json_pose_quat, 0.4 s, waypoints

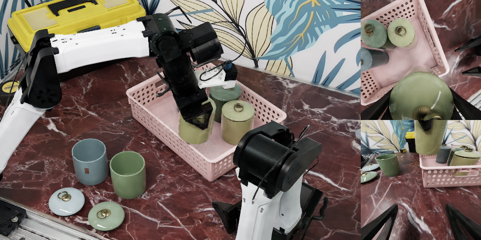R 243 -201 42, 44 86 -26, 89 -46 -2, 89. L 338 -72 163, 23 -21 -95, -74 -67 -3, 79. Camera -595 -475 1060, 67 32 -67, 42 -91 -1
{"right": {"position": [0.243, -0.201, 0.042], "rotation": [0.321, -0.681, -0.409, -0.515], "gripper": 0.089}, "left": {"position": [0.338, -0.072, 0.163], "rotation": [0.050, 0.901, -0.404, 0.151], "gripper": 0.079}}

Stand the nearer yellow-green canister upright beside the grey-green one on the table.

{"right": {"position": [0.243, -0.201, 0.043], "rotation": [0.322, -0.681, -0.409, -0.515]}, "left": {"position": [0.271, -0.086, 0.199], "rotation": [0.093, 0.865, -0.461, 0.171], "gripper": 0.038}}
